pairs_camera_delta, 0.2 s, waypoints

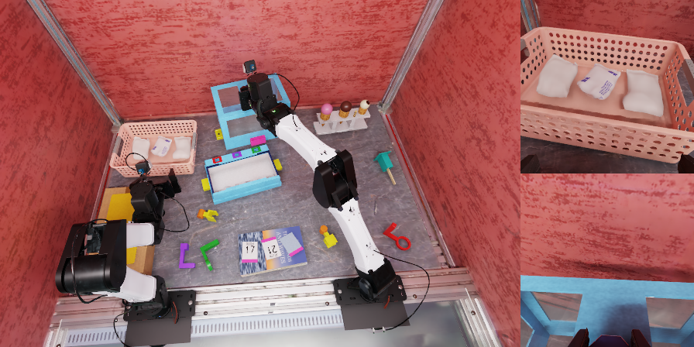R -40 -293 950, -30 -59 75, 94 -30 15, 26. L -341 5 924, -17 -65 74, 98 -21 4, 89. Camera 887, -2 -53 -85

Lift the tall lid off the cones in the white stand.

R: position x=-7 y=+8 z=+23 rotation rx=+0.6 ry=+0.3 rz=+2.4 grip=-26 | L: position x=+0 y=+0 z=+0
